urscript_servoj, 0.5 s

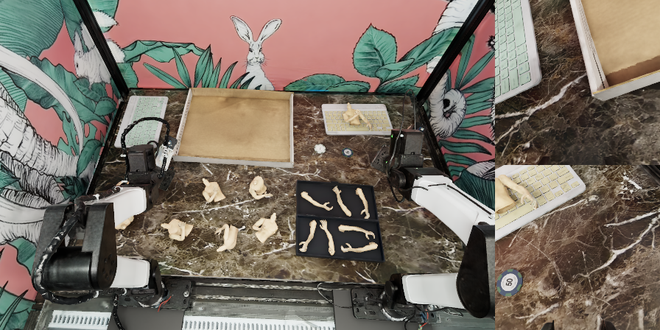R joints 4 79 43 -8 17 26, 371 -333 124, 69 -26 -67, -46 -88 -13, 28. L joints 6 80 27 13 -3 32, 353 341 73, 76 11 -64, -22 -88 -42, 33. Camera -119 46 831, 54 3 -84, 5 -100 -1
servoj([0.0697, 1.3749, 0.7441, -0.1440, 0.2958, 0.4619]) # right
rq_move(176) # right
servoj([0.1037, 1.3920, 0.4735, 0.2299, -0.0575, 0.5523]) # left
rq_move(164) # left

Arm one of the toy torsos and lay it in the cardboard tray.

servoj([0.0818, 1.4474, 0.9715, -0.6273, 0.2541, 0.9165]) # right
rq_move(179) # right
servoj([0.1874, 1.2833, 0.5859, -0.2032, 0.0445, 0.9222]) # left
rq_move(167) # left
